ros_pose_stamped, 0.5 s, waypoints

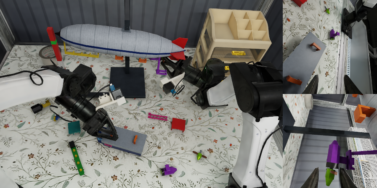R 471 -135 162, 59 80 8, -14 0 99, 33. L 189 47 119, -38 -73 -57, -73 -14 67, 42. Camera -122 2 696, 63 -6 -78, -4 -100 5
right_pose: {position: {x: 0.4710, y: -0.1354, z: 0.1617}, orientation: {x: 0.175, y: 0.656, z: 0.684, w: 0.267}}
right_gripper: {position: 0.0328}
left_pose: {position: {x: 0.1886, y: 0.0465, z: 0.1191}, orientation: {x: 0.756, y: -0.463, z: 0.030, w: 0.462}}
left_gripper: {position: 0.0420}

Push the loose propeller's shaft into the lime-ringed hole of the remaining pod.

right_pose: {position: {x: 0.4511, y: -0.1659, z: 0.1670}, orientation: {x: 0.168, y: 0.652, z: 0.685, w: 0.278}}
right_gripper: {position: 0.0316}
left_pose: {position: {x: 0.1498, y: -0.0099, z: 0.1022}, orientation: {x: 0.742, y: -0.537, z: 0.199, w: 0.349}}
left_gripper: {position: 0.0426}
